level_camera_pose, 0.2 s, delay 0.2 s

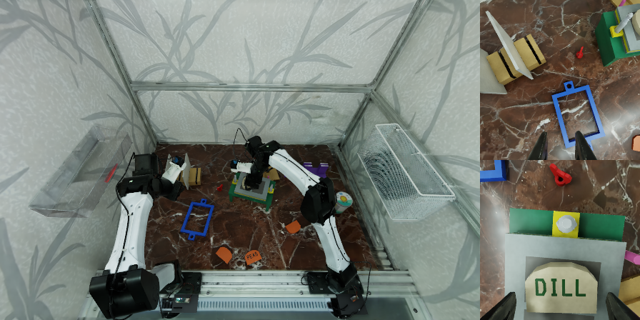R 49 762 506, -31 95 4, 21 2 98, 80. L -231 654 404, 25 82 51, 90 0 -44, 24. Camera 886, 1 77 64, 100 -1 0
R512690376469595504521502598080 L442664351525582551590500456024

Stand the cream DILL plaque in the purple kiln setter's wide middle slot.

R512689376468595506519500598080 L442664351525582551590500456025
